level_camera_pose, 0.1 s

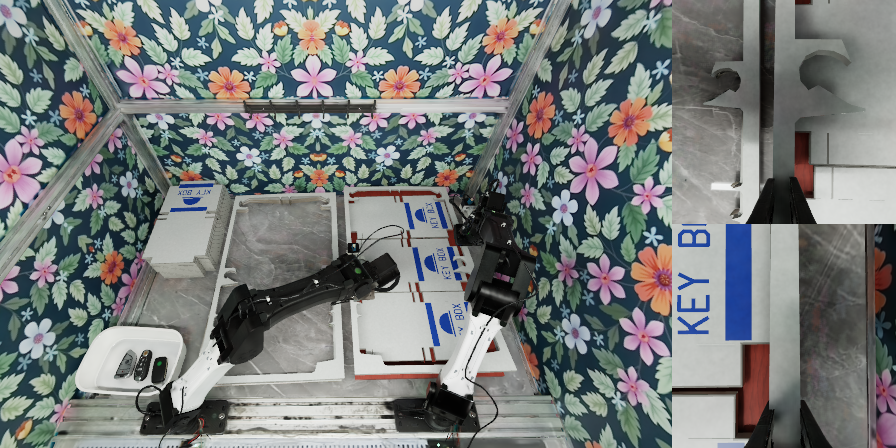R 413 848 604, -1 89 45, 100 0 2, 17. L 45 813 411, -3 89 45, 100 2 2, 13. Camera 916, 0 79 62, 100 0 0
R603712401499589545600500502017 L511703353497589545600502502013

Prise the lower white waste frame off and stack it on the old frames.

R603707401500589546600499502000 L511703353497589545600503502000
